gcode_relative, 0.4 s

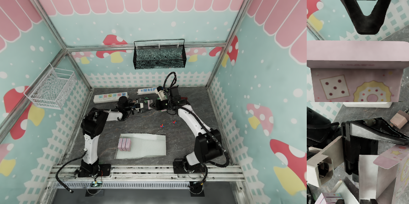R 338 -84 232, 32 79 -52, 50 -61 -62, 23. L 393 -58 166, 8 -100 2, -80 -8 -59, 65. Camera -152 -93 922, 60 0 -80, -3 -100 -2

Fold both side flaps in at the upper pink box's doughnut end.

T1 G91 G1 X5.7 Y-6.5 Z1.2 A-3.3 B-1.3 C0.4 S24.3
T2 G91 G1 X7.2 Y-5.1 Z1.3 A-1.9 B-0.7 C1.8 S60.1
